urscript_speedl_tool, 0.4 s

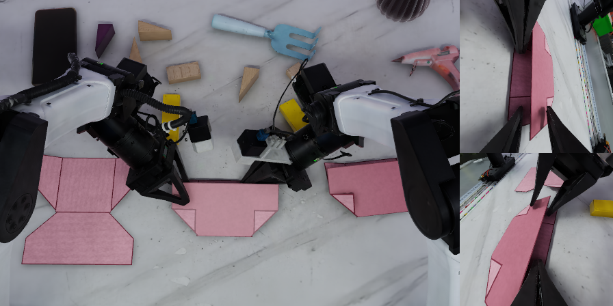R 48 836 295, -75 57 -32, -29 14 95, 0. L -61 824 274, 62 65 -44, -1 -55 -83, 36. Camera 850, 2 92 38, 100 -2 0

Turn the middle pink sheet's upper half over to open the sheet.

speedl(in_tool([0.002, 0.000, -0.001, 0.00, 0.00, -0.01]), a=5) # right
rq_move(255) # right
speedl(in_tool([0.022, 0.095, -0.024, 0.17, 0.01, 0.14]), a=5) # left
rq_move(158) # left
